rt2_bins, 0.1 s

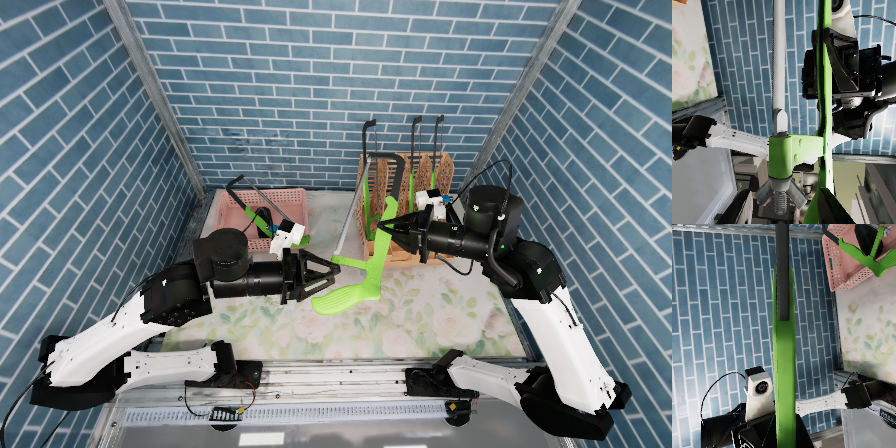R 192 -73 458, 39 88 -29, -8 -28 -96, 8. L 93 28 435, 20 -96 -17, -4 -18 98, 42. Camera -148 34 882, 63 -2 -78, 3 -100 5

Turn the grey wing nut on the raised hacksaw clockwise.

0 128 128 128 128 128 128 255 128 129 128 128 128 128 141
